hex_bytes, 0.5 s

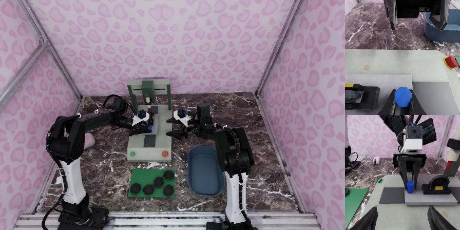R -44 758 528, -99 12 2, 2 1 100, 68. L -148 804 550, 87 50 -2, -1 -1 -100, 19. Camera 898, -3 78 62, 100 3 0

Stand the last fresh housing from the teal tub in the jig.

8088027FD8008008004818007FB801800800800DBD
